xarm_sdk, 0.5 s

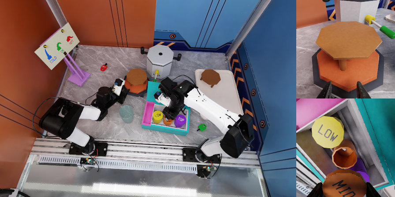R 185 -127 141, 3 3 -100, 81 -58 1, 57. L 343 139 93, 80 -50 -34, -54 -84 0, 37. Camera -141 -9 913, 46 1 -89, 6 -100 2
right.set_servo_cartesian([185.4, -127.5, 141.3, 179.6, -2.3, 54.5])
right.set_gripper_position(525)
left.set_servo_cartesian([343.0, 139.1, 93.2, -179.7, -70.4, -32.6])
left.set_gripper_position(339)

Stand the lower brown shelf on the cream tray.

right.set_gripper_position(497)
left.set_servo_cartesian([340.6, 143.3, 93.5, -180.8, -73.4, -31.1])
left.set_gripper_position(351)
